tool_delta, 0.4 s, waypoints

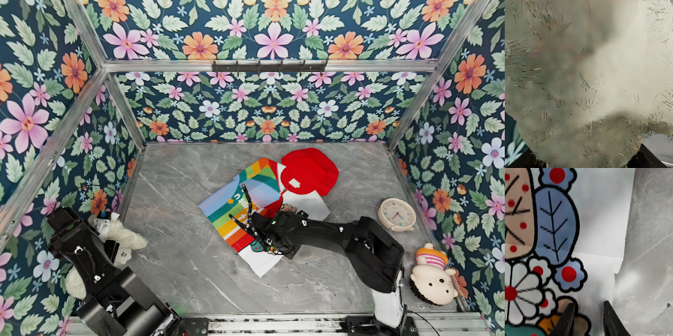R 122 878 349, 26 92 29, 75 0 -66, 28. L -454 778 268, -28 95 14, 96 29 1, 66. Camera 902, 0 79 61, 100 0 0

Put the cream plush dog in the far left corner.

R568579492513502437472 L622542474502523552459
